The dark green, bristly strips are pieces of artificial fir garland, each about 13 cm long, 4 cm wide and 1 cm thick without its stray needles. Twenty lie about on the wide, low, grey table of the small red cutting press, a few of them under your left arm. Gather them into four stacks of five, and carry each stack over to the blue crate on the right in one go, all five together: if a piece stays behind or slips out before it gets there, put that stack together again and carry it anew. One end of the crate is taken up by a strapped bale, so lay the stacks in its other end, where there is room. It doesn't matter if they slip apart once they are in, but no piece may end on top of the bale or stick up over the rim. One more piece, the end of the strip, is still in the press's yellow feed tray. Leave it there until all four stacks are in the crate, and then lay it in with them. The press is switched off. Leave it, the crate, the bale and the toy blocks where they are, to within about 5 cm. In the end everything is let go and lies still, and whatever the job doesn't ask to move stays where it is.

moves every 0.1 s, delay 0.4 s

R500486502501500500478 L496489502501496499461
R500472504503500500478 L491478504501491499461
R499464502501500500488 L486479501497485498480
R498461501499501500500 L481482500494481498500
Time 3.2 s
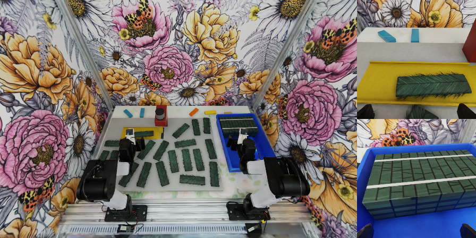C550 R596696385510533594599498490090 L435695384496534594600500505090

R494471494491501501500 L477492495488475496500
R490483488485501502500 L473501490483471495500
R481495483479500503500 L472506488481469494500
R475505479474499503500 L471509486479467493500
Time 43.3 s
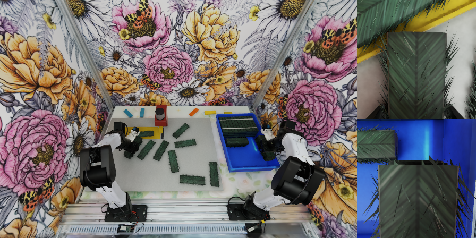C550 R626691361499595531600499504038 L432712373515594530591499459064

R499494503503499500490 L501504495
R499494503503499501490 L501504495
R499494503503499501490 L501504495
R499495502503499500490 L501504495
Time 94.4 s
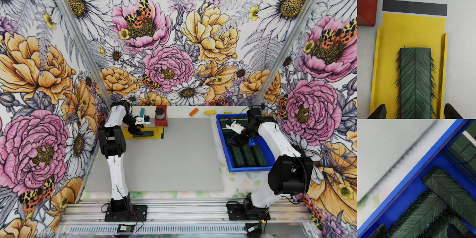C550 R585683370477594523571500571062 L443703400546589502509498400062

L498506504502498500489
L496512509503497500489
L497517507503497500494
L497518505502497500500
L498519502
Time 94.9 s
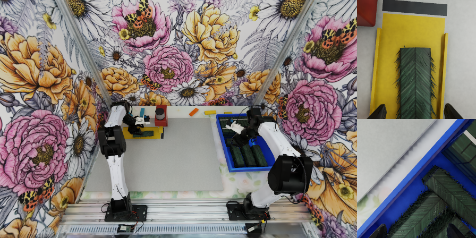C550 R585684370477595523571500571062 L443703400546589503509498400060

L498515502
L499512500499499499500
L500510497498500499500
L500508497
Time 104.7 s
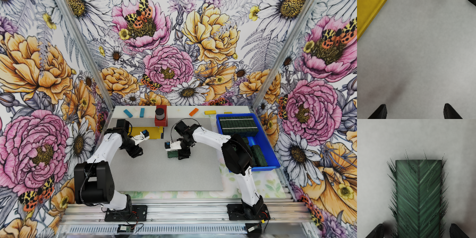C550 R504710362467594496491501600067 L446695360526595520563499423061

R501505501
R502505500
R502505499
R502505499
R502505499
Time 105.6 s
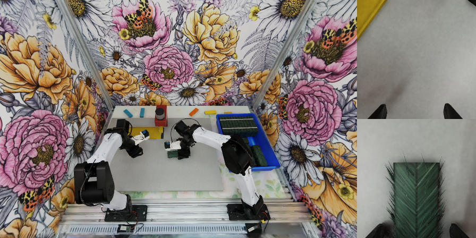C550 R503711363466594497490500600067 L446695360526595520563499423061

R502479501501500499490
R499459502503500500490
R506439504504499502490
R512425508507499505490
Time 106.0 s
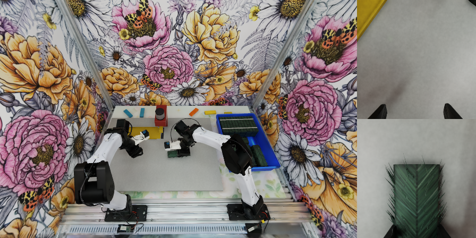C550 R503711363466594497490500600038 L446695360526595520563499423061

R531436506506499504490
R545446507505499504490
R561458507503499503490
R572469504500499500490
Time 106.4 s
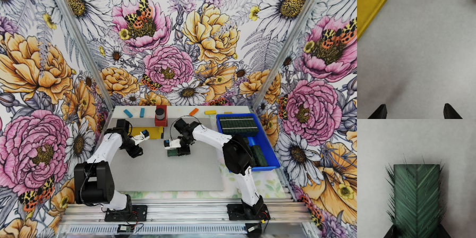C550 R503705363467594496489501599038 L446695360526595520563499423061

R575470503
R574466505502498501490
R572460508505498503490
R571457511507497503490
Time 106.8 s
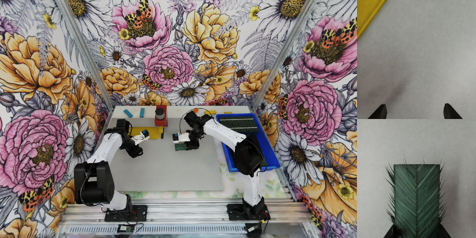C550 R517695367466594498491499600038 L446695360526595520563499423061

R572466511506497502490
R573474512504497501490
R574481512502497501490
R575488512501498501490
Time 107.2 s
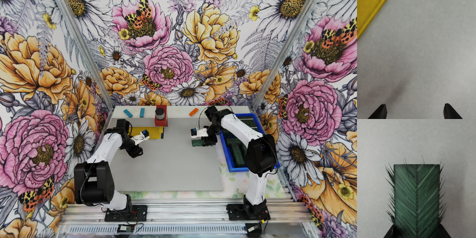C550 R543690372467594498494501600038 L446695360526595520563499423061

R573494511499498500490
R572496509499499500490
R561493508501499499490
R551492506502499499490
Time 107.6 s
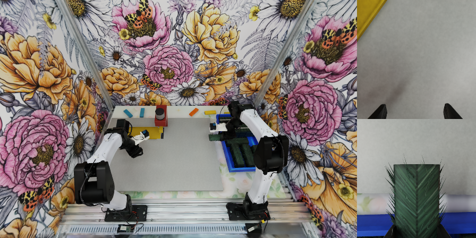C550 R569686379466594501498498600038 L446695360526595520563499423061

R531497499500499499490
R517503495498499499490
R506501492497499499490
R503498493
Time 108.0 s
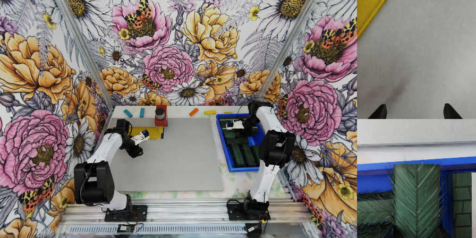C550 R593689384466594502502499600038 L446695360526595520563499423061

R502494495
R502493495
R502493495
R502492495
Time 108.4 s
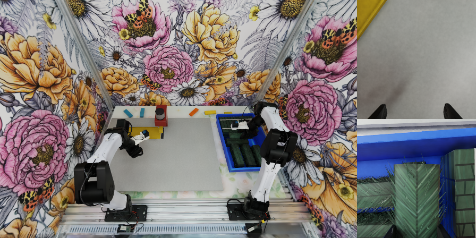C550 R598692385465594501502500600038 L446696360526595520563499423061

R502492495
R501492496
R501492498
R501493500
R501493501
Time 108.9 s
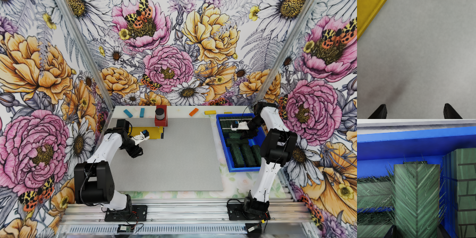C550 R599692384466594500502501600038 L446696360526595520563499423061

R501494501
R500495501
R500496501
R500497501
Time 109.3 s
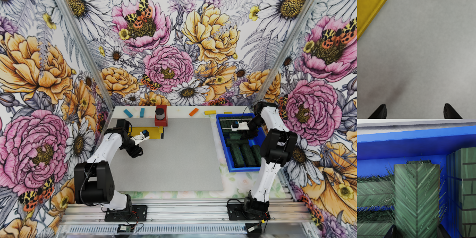C550 R599692383466594498501503600038 L446696360526595520563499423061

R500498501
R500499501
hold
hold
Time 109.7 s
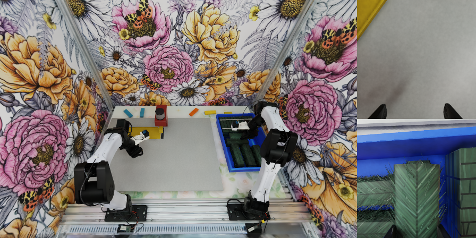C550 R599691383467594499501502600038 L446696360526595520563499423061

hold
R501510505503501499490
R503519509505501499490
R502528507504500499490
R502532506
R501528504
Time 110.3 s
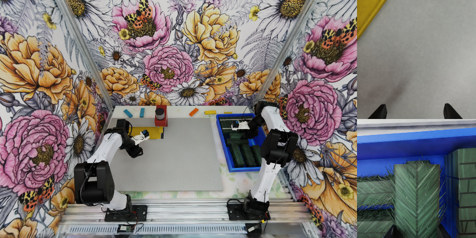C550 R599691384467594500501501600038 L446696360526595520563499423061

R501524502501501500490
R500518501
R500514501499501500490
R500510500499500500514
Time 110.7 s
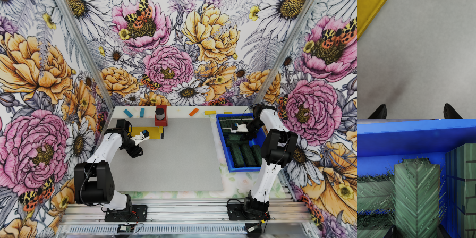C550 R599697384467594502501499600038 L446696360526595520563499423061

R500508500499500500513
R499497499498500501510
R499486498
R499482498497501501506
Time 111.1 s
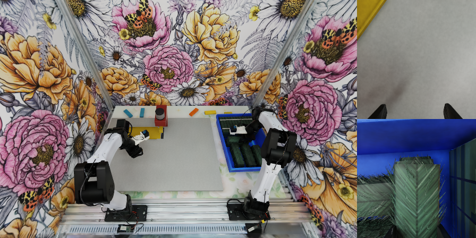C550 R599701384468595502501498600039 L446696360526595520563499423061

R498484496496500501506
R498493493495500501500
R498500492495500501500
R498504493496500501500
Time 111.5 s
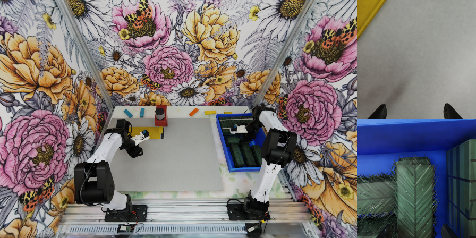C550 R599698385468595503502497600051 L446696360526595520563499423061

R498505495496500501500
R499505496497500501500
R499505496497500501500
R499505497
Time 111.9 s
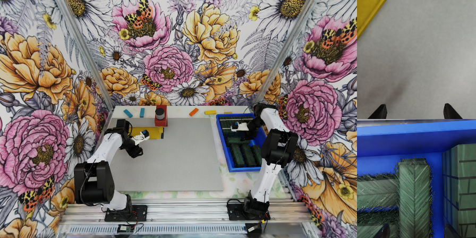C550 R599694385467595503502498600055 L446696360526595520563499423061

R499505498
R499505499
R499505499
R499505499
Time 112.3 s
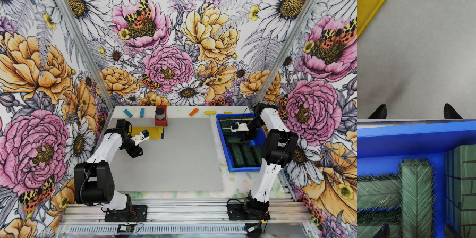C550 R599694384467594501502499600055 L446696360526595520563499423061

R499505499
R499505499
R499504499
R499503500
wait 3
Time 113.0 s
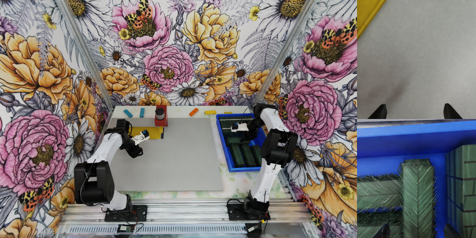C550 R599695384467594500502500600055 L446696360526595520563499423061

hold
R499488498499500500507
R499477496499500500507
R499463496
R500455497
R500464498
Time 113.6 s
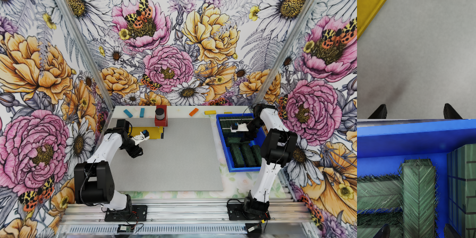C550 R599695383467594499502501600057 L446696360526595520563499423061

R500477499499500500500
R499493497
R500499497
R500498498
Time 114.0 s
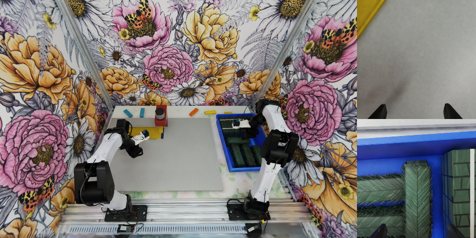C550 R599685384467594501502499600061 L446696360526595520563499423061

R500496500
R500496501
R501496501
R501496501
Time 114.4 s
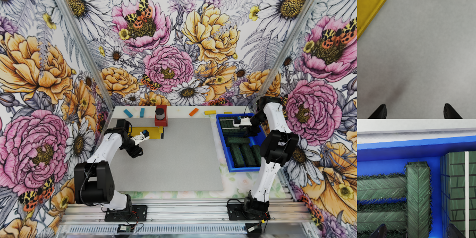C550 R599682384467594499502501600061 L446696360526595520563499423061

R501497500
hold
hold
hold
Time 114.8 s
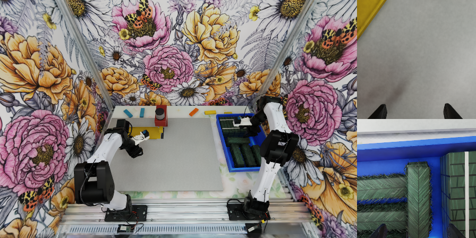C550 R599682384467594500502501600061 L446696360526595520563499423061

hold
hold
hold
hold
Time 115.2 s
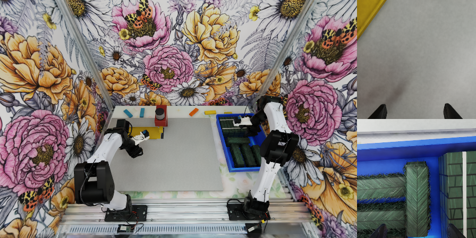C550 R599682384467594500502500600061 L446696360526595520563499423061

hold
hold
hold
hold
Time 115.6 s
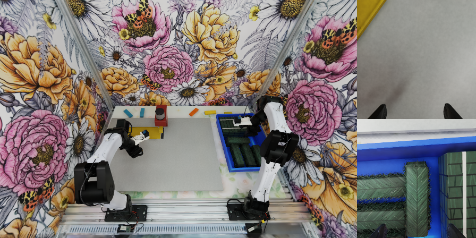C550 R599682384467594500502500600061 L446696360526595520563499423061

hold
hold
hold
hold
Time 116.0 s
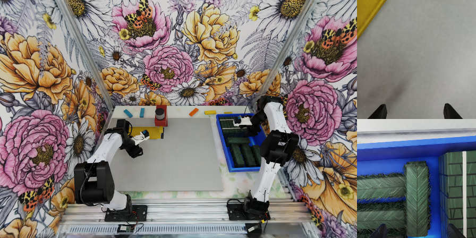C550 R599682384467594500502500600061 L446696360526595520563499423061

done
